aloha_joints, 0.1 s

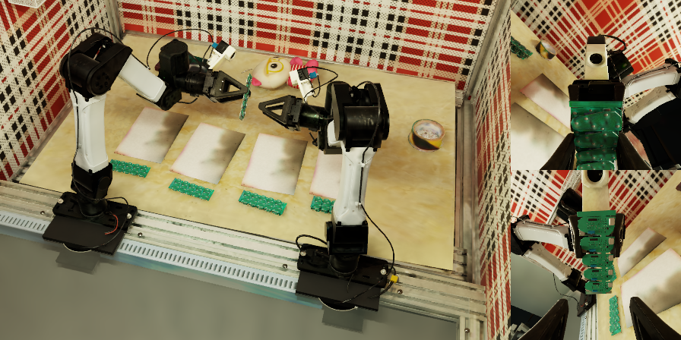R joints 16 100 35 65 -74 51, 287 -53 184, 0 100 -1, 62 0 -79, 58. L joints -21 103 46 57 68 -50, 314 13 206, 0 -100 -1, -63 -1 78, 36. Camera -705 -290 1068, 66 18 -73, 26 -97 0
[-0.375, 1.798, 0.796, 0.992, 1.179, -0.870, 0.41, 0.273, 1.747, 0.608, 1.137, -1.292, 0.892, 0.65]

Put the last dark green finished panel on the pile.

[-0.375, 1.798, 0.796, 0.993, 1.179, -0.870, 0.32, 0.273, 1.747, 0.608, 1.137, -1.292, 0.892, 0.67]
